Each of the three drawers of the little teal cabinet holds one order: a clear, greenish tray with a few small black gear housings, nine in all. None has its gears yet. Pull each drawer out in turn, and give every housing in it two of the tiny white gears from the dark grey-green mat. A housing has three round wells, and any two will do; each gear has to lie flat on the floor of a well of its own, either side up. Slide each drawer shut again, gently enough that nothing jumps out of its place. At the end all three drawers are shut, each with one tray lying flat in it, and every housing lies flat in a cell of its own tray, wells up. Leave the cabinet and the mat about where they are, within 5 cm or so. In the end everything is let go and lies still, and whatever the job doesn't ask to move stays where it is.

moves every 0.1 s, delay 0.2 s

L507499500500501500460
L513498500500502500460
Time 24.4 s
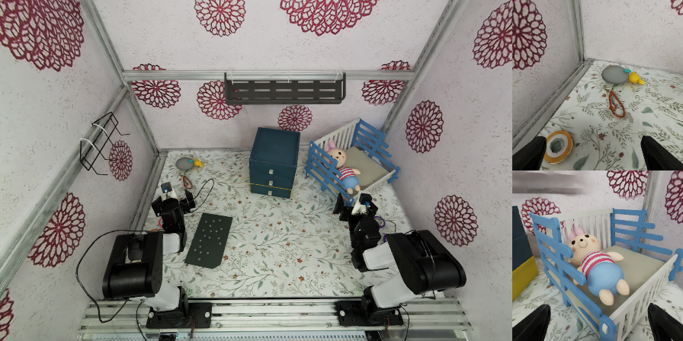C550 R589684374514504599599501486094 L413692381467527590594501534093

L526495500499504500460
L538492500499506500476
L552487500500507499486
L559484500500507499500
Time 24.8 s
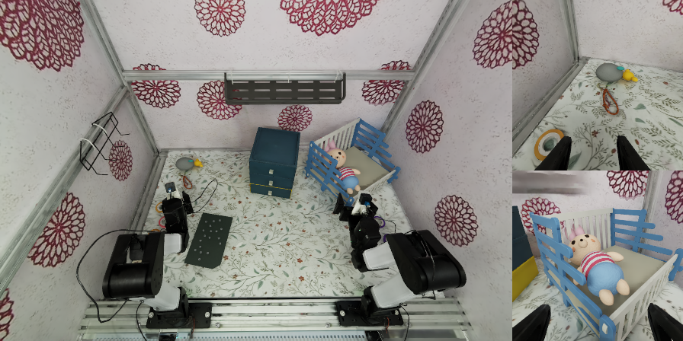C550 R589684374514504599599501486094 L419692381471529591596502529039

L567483500499508499500
L571479501500508499500
L572478501499507499500
L572480501499507499500
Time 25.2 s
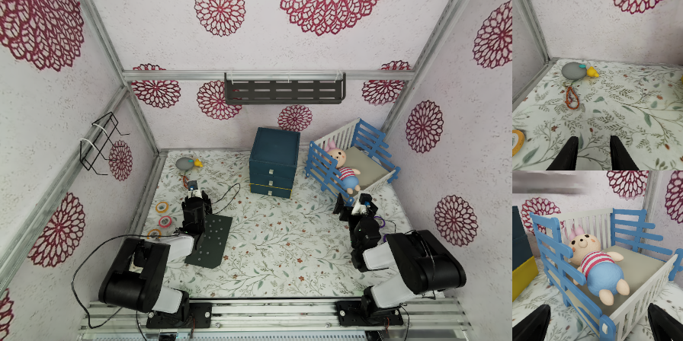C550 R589684374514504599599501486094 L442689381486530594599502514031

L571482501498507499500
L570486501497507500500
L569490501496507501500
L569490501496507501500
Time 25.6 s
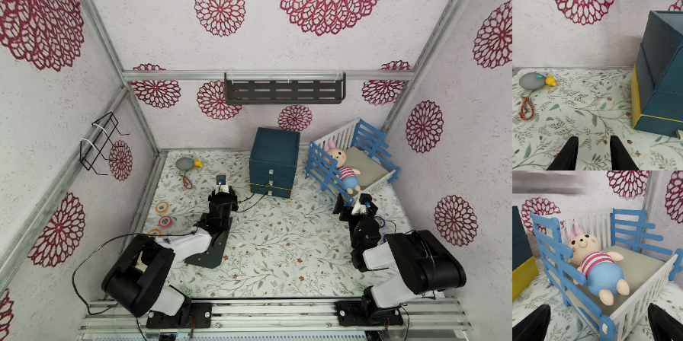C550 R589684374514504599599501486094 L474681382502530595600500497031

L562490501497506501500
L555491501497505501500
L543493501498504501500
L536494501498503501500
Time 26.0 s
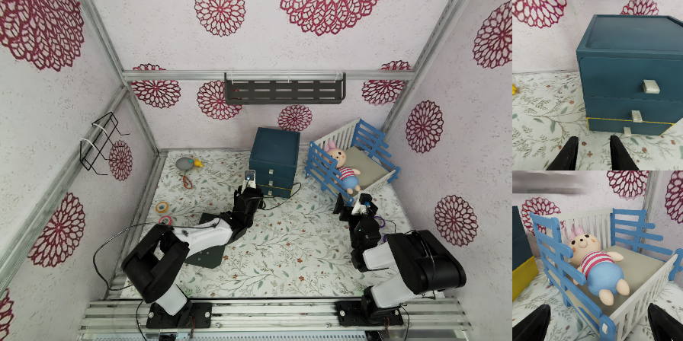C550 R589684374514504599599501486094 L495678383513532594599500487031

L525496501
L519497501499501501500
L509498501
L504498501
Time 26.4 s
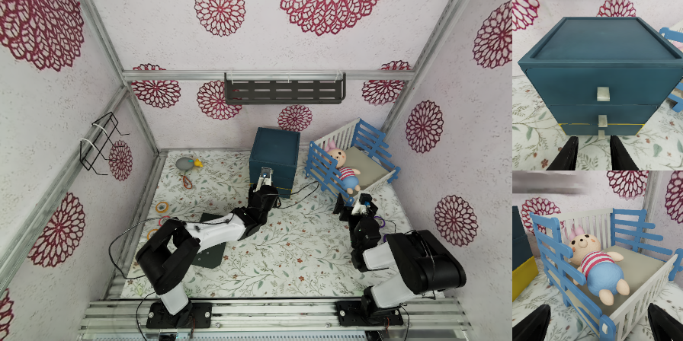C550 R589684374514504599599501486094 L507676383518533592598500481031

L502498501
L502497502
L502496502
L502496502
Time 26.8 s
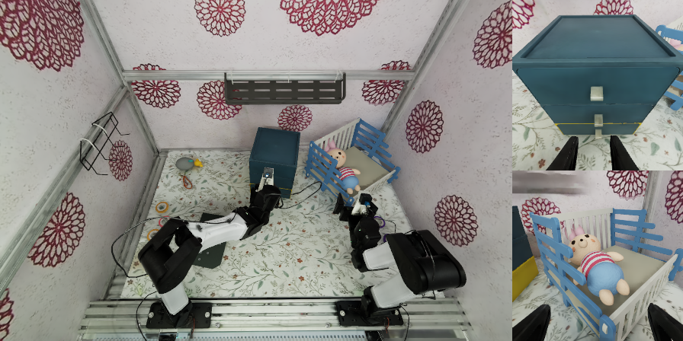C550 R589684374514504599599501486094 L508676383518534592598501480031

L502497501
hold
hold
hold
